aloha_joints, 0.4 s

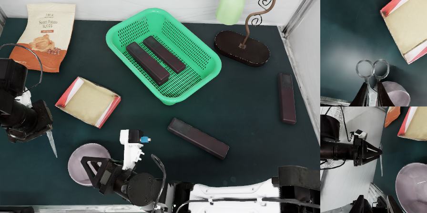R joints 79 97 39 46 20 74, 142 137 162, 51 84 -20, 20 -33 -92, 33. L joints -3 75 56 -61 6 -30, 245 279 117, 17 -11 -98, 45 -87 18, 17. Camera -7 6 728, 47 -5 -88, -1 -100 5
[-0.047, 1.304, 0.977, -1.060, 0.103, -0.530, 0.19, 1.379, 1.687, 0.684, 0.801, 0.347, 1.291, 0.37]

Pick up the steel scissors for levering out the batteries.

[-0.121, 1.262, 1.051, -1.091, 0.201, -0.678, 0.00, 1.361, 1.740, 0.729, 0.818, 0.321, 1.281, 0.36]
